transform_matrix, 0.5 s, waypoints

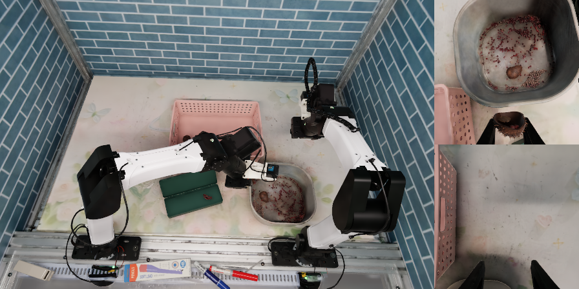R 375 -303 148, 45 2 -89, 5 -100 0, 48. L 191 -127 142, 7 -51 -86, -98 15 -16, 29. Camera -143 -18 877, 53 -1 -85, 3 -100 2
right matrix: 0.892 0.046 0.449 0.375 0.039 -0.999 0.025 -0.303 0.449 -0.004 -0.893 0.148; gripper: 0.048
left matrix: -0.209 -0.976 0.067 0.191 -0.845 0.146 -0.514 -0.127 0.492 -0.164 -0.855 0.142; gripper: 0.029

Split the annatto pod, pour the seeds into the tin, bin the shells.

right matrix: 0.892 0.053 0.448 0.374 0.047 -0.999 0.025 -0.303 0.449 -0.001 -0.893 0.148
left matrix: -0.498 -0.867 -0.010 0.196 -0.695 0.406 -0.594 -0.239 0.519 -0.288 -0.804 0.087; gripper: 0.019
